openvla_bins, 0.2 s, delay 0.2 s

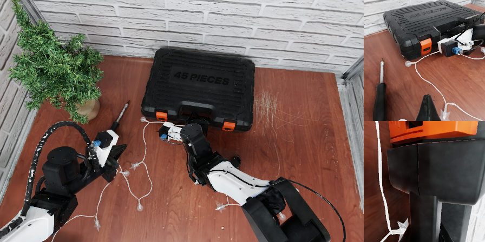R 41 -9 794, -4 -63 77, 7 -78 -63, 26. L -175 81 684, 58 -43 69, 76 58 -28, 0. Camera 757, 0 -41 -91

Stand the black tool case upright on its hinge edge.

131 136 116 126 124 124 43 129 121 133 128 128 127 0
